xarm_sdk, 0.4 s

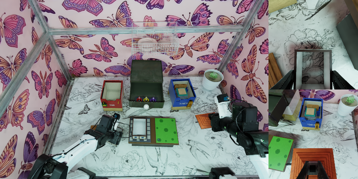R 234 -281 274, 74 10 -67, 14 -99 0, 16. L 252 189 58, 46 -22 -86, -42 -91 0, 65. Camera -123 71 906, 64 0 -77, -1 -100 -1
right.set_servo_cartesian([234.0, -280.6, 273.7, 179.6, -48.3, 8.4])
right.set_gripper_position(146)
left.set_servo_cartesian([252.4, 189.4, 57.6, 179.7, -30.3, -24.9])
left.set_gripper_position(597)

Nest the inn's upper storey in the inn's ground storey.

right.set_servo_cartesian([234.3, -280.4, 273.9, 179.7, -48.3, 8.3])
right.set_gripper_position(89)
left.set_servo_cartesian([237.2, 191.4, 127.5, 180.8, -26.5, -22.4])
left.set_gripper_position(545)
